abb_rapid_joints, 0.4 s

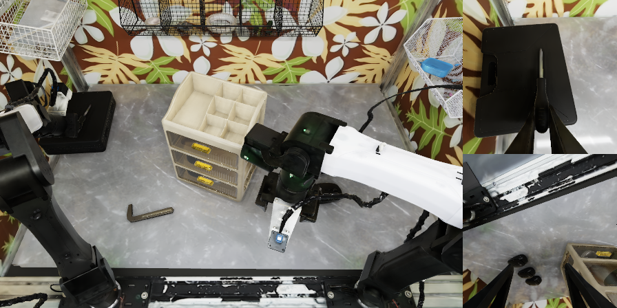R joints 57 84 80 -85 1 -104, 132 -98 176, 1 0 -100, 33 94 0, 73. L joints 28 110 77 -22 20 24, 452 483 93, 63 -4 -77, -5 -100 1, 21. Camera -149 17 761, 60 0 -80, 0 -100 0
T_ROB_R: MoveAbsJ [56.8,84.2,79.5,-84.7,0.9,-104.2], vmax, fine, tool0;
T_ROB_R: g_MoveTo 73.1;
T_ROB_L: MoveAbsJ [28.1,110.1,77.4,-22.0,20.4,24.3], vmax, fine, tool0;
T_ROB_L: g_MoveTo 21.1;

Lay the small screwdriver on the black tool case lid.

T_ROB_R: g_MoveTo 73.2;
T_ROB_L: MoveAbsJ [28.6,112.7,74.9,-14.4,19.7,22.6], vmax, fine, tool0;
T_ROB_L: g_MoveTo 14.6;
